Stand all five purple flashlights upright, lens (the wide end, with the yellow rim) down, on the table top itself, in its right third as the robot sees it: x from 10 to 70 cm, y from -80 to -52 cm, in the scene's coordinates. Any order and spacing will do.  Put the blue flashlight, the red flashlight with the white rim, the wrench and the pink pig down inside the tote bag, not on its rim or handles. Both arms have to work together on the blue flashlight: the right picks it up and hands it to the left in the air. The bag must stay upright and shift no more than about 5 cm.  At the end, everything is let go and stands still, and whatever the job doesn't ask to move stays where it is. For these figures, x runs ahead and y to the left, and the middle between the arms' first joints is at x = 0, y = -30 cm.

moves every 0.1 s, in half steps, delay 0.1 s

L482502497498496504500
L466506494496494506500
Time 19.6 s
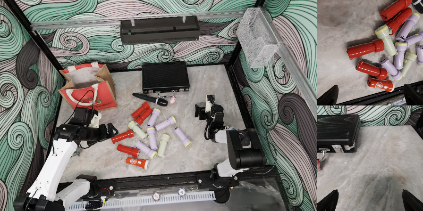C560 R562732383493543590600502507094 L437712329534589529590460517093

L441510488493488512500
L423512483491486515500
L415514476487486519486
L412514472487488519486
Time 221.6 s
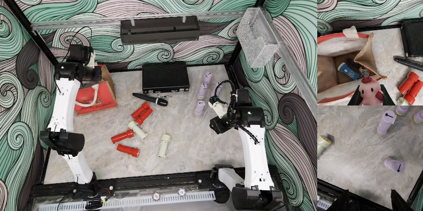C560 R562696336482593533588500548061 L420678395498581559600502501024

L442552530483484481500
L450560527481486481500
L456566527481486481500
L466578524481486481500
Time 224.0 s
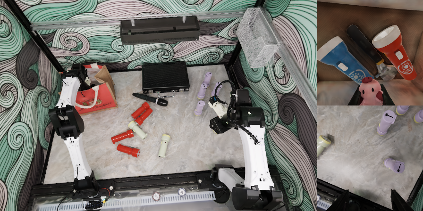C560 R562696336482593533588500548061 L400733395505599513596491528023

L512556523502506500500
L512550525504506500500
L514544523504504498500
L512538523
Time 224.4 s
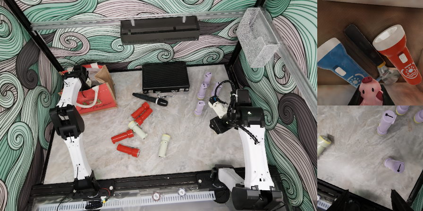C560 R562696336482593533588500548061 L400736395505599512596492527023

L512534523
L513534521
L513534521
L511530517
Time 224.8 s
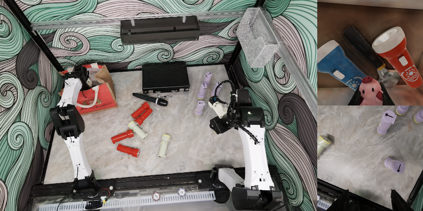C560 R562696336482593533588500548061 L400738396504599513596492527023

L509520511
L506508506
L504498504502502498505
L502496502
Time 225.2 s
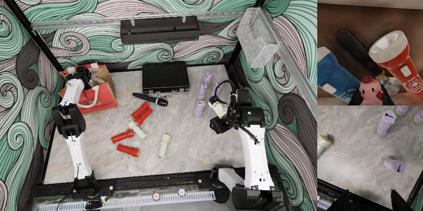C560 R562696336482593533588500548061 L401741398505599513596492526023

hold
hold
hold
hold
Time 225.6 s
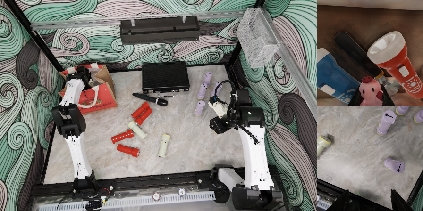C560 R562696336482593533588500548061 L401741398506599514596491525023

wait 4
L500498498500500500520
L500498500500500500520
L500498500500500500513
hold
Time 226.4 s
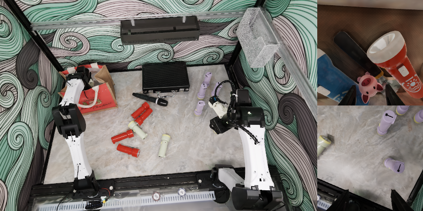C560 R562696336482593533588500548061 L401741398506599514596491525041

hold
hold
L498480500
L498464500
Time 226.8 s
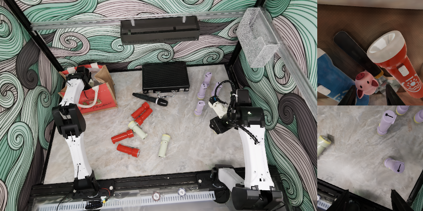C560 R562696336482593533588500548061 L401741398506599514596491525042

L496442496500498500500
L495432488496496500500
L489428479494492498500
L488428475492490497500
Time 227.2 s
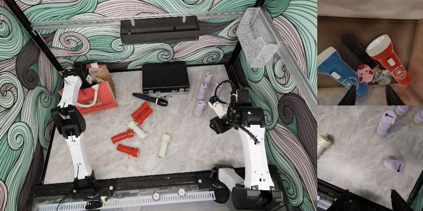C560 R562696336482593533588500548061 L401730400505598517596491525042

L492434473494490500500
L492438475498490502500
L493438479503490508500
L491432491511492513500
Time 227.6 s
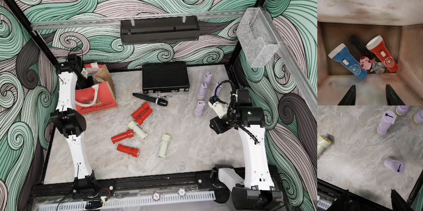C560 R562696336482593533588500548061 L401717399505598520596490526042

L488418495519494517500
L484398499529494520500
L488380495533494520500
L490370495537494519500
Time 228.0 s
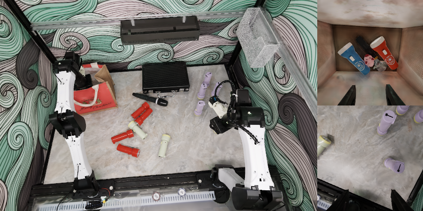C560 R562696336482593533588500548061 L399710397499597524596495527042

L492376495537496515500
L495390490533498508500
L500404472526500504500
L505412460522502500500
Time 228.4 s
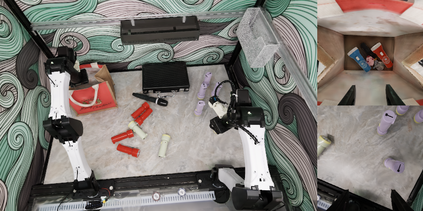C560 R562696336482593533588500548061 L399694395493592538596496527042

L510422445518504497500
L514430437518506497500
L517440431516508495500
L514448437516506495500
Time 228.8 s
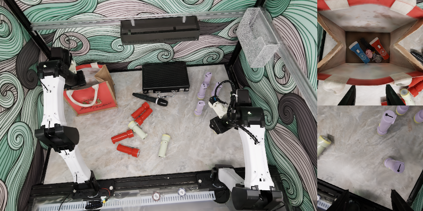C560 R562696336482593533588500548061 L401685385496591541597494524042

L509458459516504497500
L506468468514504497500
L504476474512504497500
L504480474512502497500
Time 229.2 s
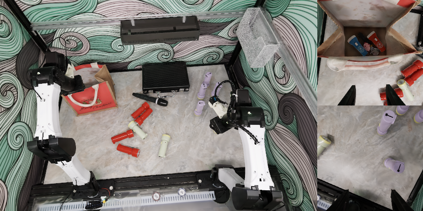C560 R562696336482593533588500548061 L404681376499590543597491522042

L502476476512502499500
L501474484514502499500
L499474488514502499500
L499480488512500499500
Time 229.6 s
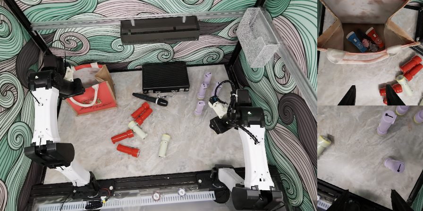C560 R562696336482593533588500548061 L405680372501590543597489520042

L501480488512500499500
L501480486512500501500
L501478488512500501500
L499478492512500501500
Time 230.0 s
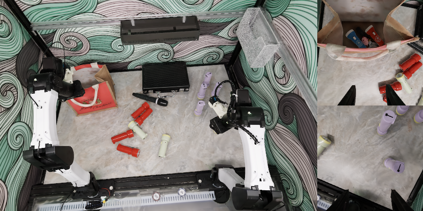C560 R562696336482593533588500548061 L405680369502590543597489520042

L498480498512500501500
L498484500510500501500
L498486502510500501500
L498484502510500501500
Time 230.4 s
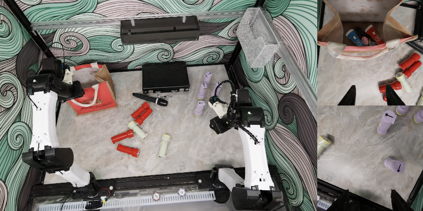C560 R562696336482593533588500548061 L405679368502590544597488520042

L498484502510500501500
L498484502510500501500
L498488502508500501500
L498494504
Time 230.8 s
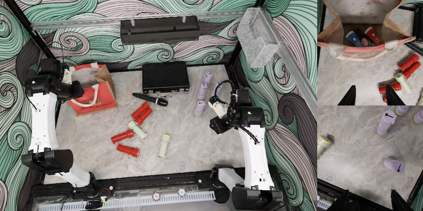C560 R562696336482593533588500548061 L405678368502588547597488519042

L498500504
L498504502
L500504502
L500504500
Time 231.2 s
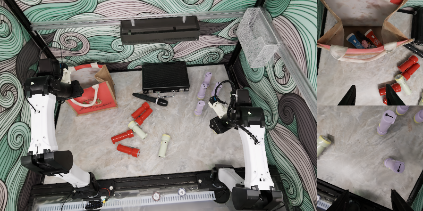C560 R562696336482593533588500548061 L405677369502587549597488519042

hold
hold
hold
hold
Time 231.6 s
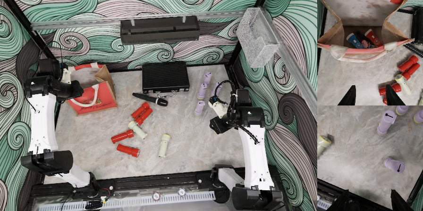C560 R562696336482593533588500548061 L405677369502587548597488519042

hold
hold
hold
hold
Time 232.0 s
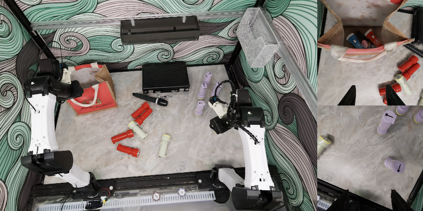C560 R562696336482593533588500548061 L405677369502587548597488519042

hold
hold
hold
hold
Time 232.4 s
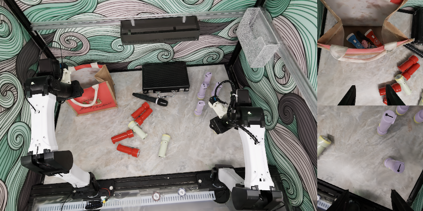C560 R562696336482593533588500548061 L405677369502587548597488519042

done
